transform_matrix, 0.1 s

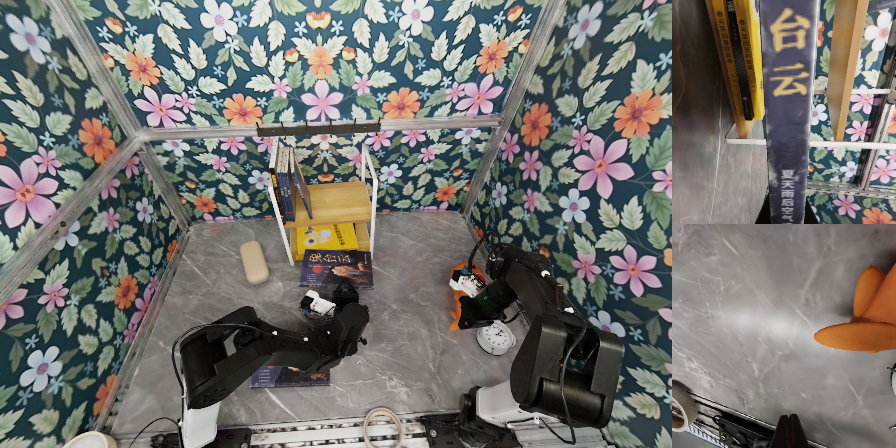R 207 -337 113, -4 31 -95, 14 -94 -31, 0. L 333 -40 142, 99 -8 -15, 14 -4 99, 12. Camera -99 0 821, 70 -3 -71, -6 -100 -2
right matrix: 0.990 0.136 -0.042 0.207 0.142 -0.941 0.307 -0.337 0.003 -0.310 -0.951 0.113; gripper: 0.000
left matrix: 0.086 0.143 0.986 0.333 0.996 -0.040 -0.081 -0.040 0.028 0.989 -0.146 0.142; gripper: 0.012

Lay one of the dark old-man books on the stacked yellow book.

right matrix: 0.990 0.136 -0.043 0.206 0.142 -0.941 0.308 -0.336 0.001 -0.311 -0.950 0.114
left matrix: -0.024 0.149 0.988 0.348 1.000 -0.015 0.027 -0.029 0.019 0.989 -0.149 0.132; gripper: 0.000
